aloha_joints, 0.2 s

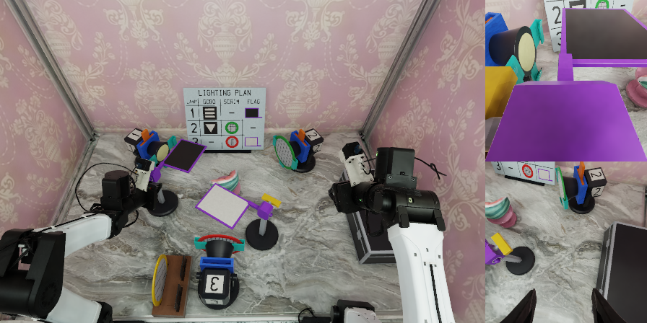R joints -6 60 73 -64 -14 -16, 265 -295 283, 62 17 -76, 25 -97 0, 55. L joints -5 87 37 19 15 7, 403 222 111, 79 -34 -51, -37 -93 3, 16. Camera -127 -39 879, 63 -1 -77, -1 -100 1
[-0.087, 1.523, 0.646, 0.325, 0.265, 0.117, 0.17, -0.113, 1.047, 1.282, -1.116, -0.241, -0.274, 0.58]

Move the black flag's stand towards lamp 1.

[-0.090, 1.497, 0.646, 0.423, 0.271, 0.113, 0.00, -0.113, 1.047, 1.282, -1.116, -0.241, -0.274, 0.59]
